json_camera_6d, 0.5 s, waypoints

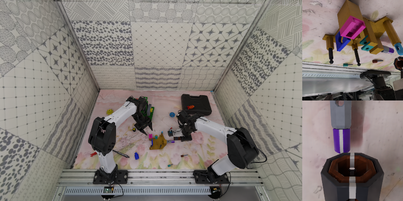R 215 263 860, -11 64 76, -6 -77 64, 32. L -18 201 800, 46 78 43, 77 -59 25, 44. Camera 888, 2 -64 -77
{"right": {"position": [0.215, 0.263, 0.860], "rotation": [-0.992, -0.025, -0.123, -0.060, -0.768, 0.638], "gripper": 0.032}, "left": {"position": [-0.018, 0.201, 0.800], "rotation": [-0.450, -0.210, 0.868, 0.765, -0.592, 0.253], "gripper": 0.044}}

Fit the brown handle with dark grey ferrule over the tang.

{"right": {"position": [0.241, 0.279, 0.861], "rotation": [-0.998, 0.032, -0.056, -0.060, -0.768, 0.638], "gripper": 0.000}, "left": {"position": [-0.013, 0.207, 0.838], "rotation": [-0.150, -0.421, 0.894, 0.973, -0.224, 0.057], "gripper": 0.043}}
